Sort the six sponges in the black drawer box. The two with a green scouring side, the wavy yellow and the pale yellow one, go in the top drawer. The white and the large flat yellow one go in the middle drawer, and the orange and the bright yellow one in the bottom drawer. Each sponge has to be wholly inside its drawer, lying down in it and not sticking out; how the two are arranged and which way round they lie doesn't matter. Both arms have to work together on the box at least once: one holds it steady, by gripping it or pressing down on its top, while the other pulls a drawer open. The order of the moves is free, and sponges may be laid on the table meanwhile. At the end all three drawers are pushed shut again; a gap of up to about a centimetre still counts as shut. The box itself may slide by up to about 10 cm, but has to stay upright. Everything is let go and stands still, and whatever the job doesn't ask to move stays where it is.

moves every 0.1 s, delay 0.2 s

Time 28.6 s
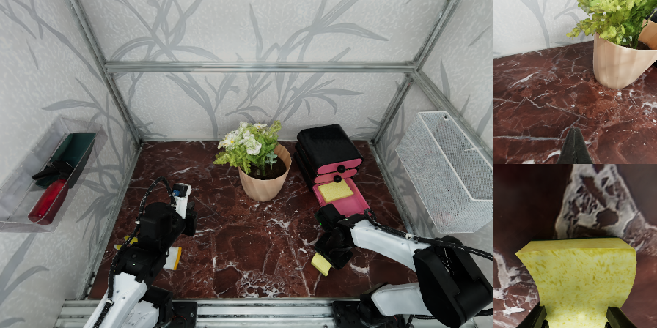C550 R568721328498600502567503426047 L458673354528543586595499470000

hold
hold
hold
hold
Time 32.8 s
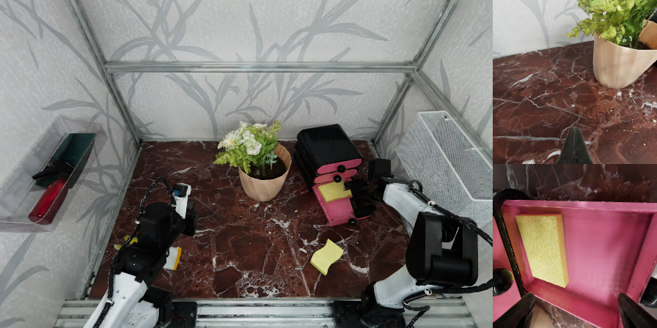C550 R594704375489591540522542412080 L458673354528543586595499470000

R501492517506501501500
R501491515505501501500
R500492514505501501500
R500492514505500501500
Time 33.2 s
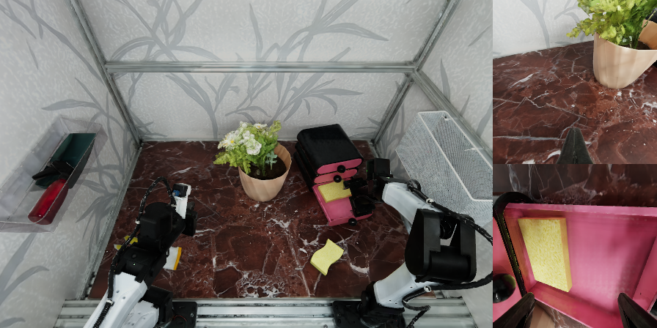C550 R595704377489591541521542412080 L458673354528543586595499470000

R500492514505500501500
R500493512504500501500
R501495508
R500498503
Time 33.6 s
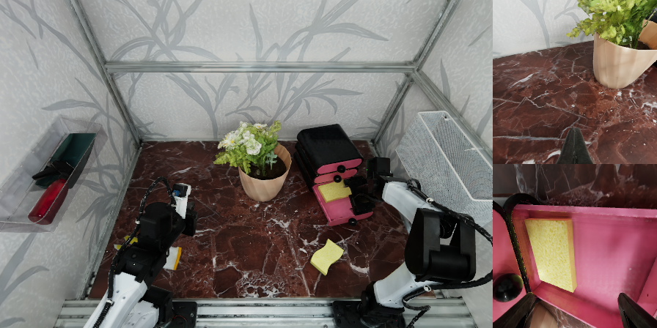C550 R595703378489590543521544413081 L458673354528543586595499470000

hold
hold
hold
R499506509505500501460
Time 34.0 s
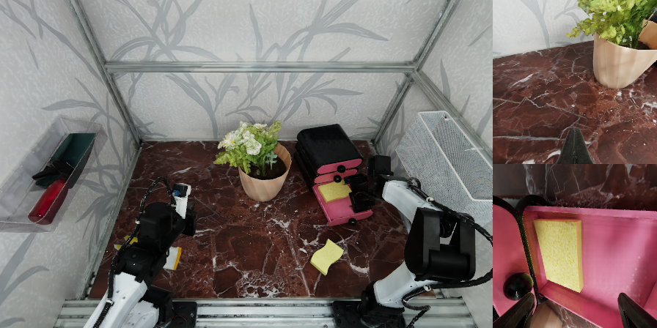C550 R594702381488588545521547414081 L458673354528543586595499470000

R496510519510500502460
R494515526514500503460
R492519527515500504460
R491517530517500504468
